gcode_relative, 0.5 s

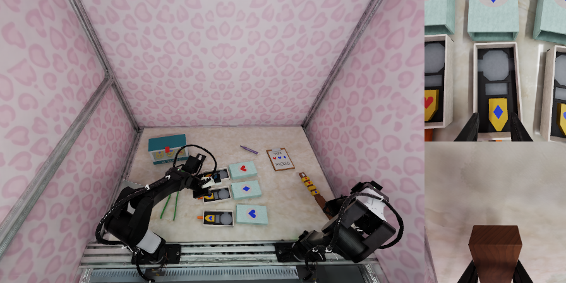R 157 -468 67, 18 8 -98, -27 96 3, 33. L 254 81 70, 7 -56 -82, -99 -12 0, 34. Camera -112 66 893, 64 0 -77, -1 -100 0

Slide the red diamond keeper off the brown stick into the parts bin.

T1 G91 G1 X1.4 Y1.3 Z0.7 A0.1 B0.1 C0.7 S0.0
T2 G91 G1 X0.8 Y0.6 Z-0.1 A0.0 B-0.1 C-0.1 S33.7
